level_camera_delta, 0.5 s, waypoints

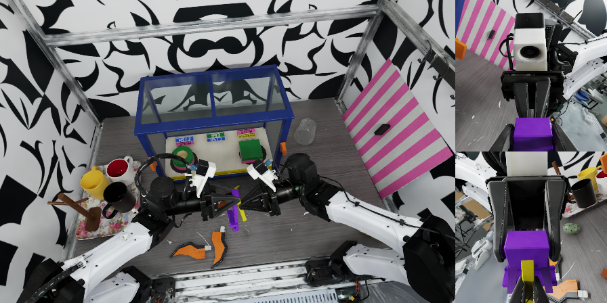R 25 660 264, -95 16 -25, -14 53 84, 9. L -2 631 277, 99 4 14, 14 -52 -84, 34. Camera 889, -2 83 56, 100 3 0

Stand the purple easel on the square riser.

R509505497500489482491 L501502500499499501466
